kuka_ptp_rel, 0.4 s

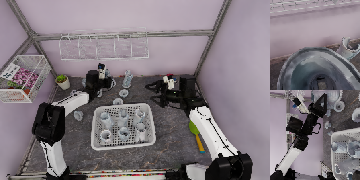R joints 6 73 64 -21 -54 58, 330 -134 315, 43 85 -29, -2 -32 -95, 88. L joints -18 114 82 10 -1 0, 564 120 199, 88 -28 -37, -30 -95 0, 58. Camera -116 -50 876, 64 -1 -77, -3 -100 -1

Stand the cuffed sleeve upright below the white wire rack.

R: PTP_REL {A1 -0.18, A2 0.55, A3 1.30, A4 -0.77, A5 -0.01, A6 -0.28}
R: GRIP(88.8)
L: PTP_REL {A1 0.70, A2 9.78, A3 5.60, A4 1.56, A5 0.80, A6 0.17}
L: GRIP(17.1)
